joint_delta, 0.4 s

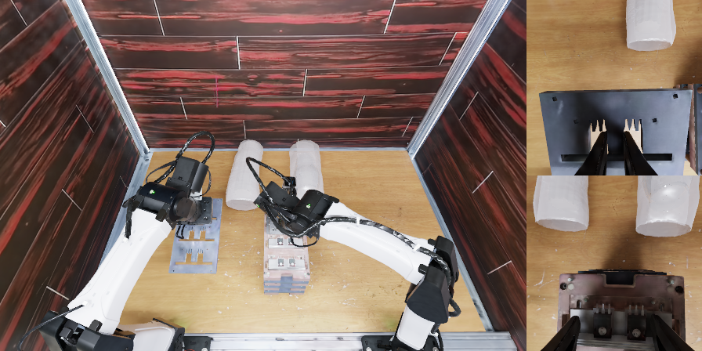R joints 56 103 98 -63 21 52, 283 1 197, 49 7 -87, 1 -100 -8, 62. L joints -19 75 81 -71 -9 -17, 284 232 243, 45 0 -89, -1 -100 0, 12. Camera -111 57 890, 63 0 -78, 0 -100 -1

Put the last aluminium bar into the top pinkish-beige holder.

R498518589417501496500 L500500500500500500488
